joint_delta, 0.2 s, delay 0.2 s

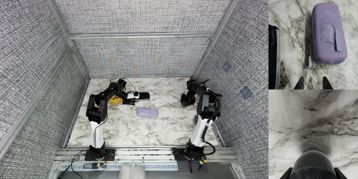R joints -12 120 91 -61 0 8, 386 -381 36, -1 0 -100, -33 -94 0, 57. L joints -17 119 92 -56 43 77, 364 70 98, -11 -68 -72, -99 13 3, 26. Camera -144 50 885, 64 2 -77, 0 -100 -2

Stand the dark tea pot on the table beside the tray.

R500500499501498500517 L500500500500500500501
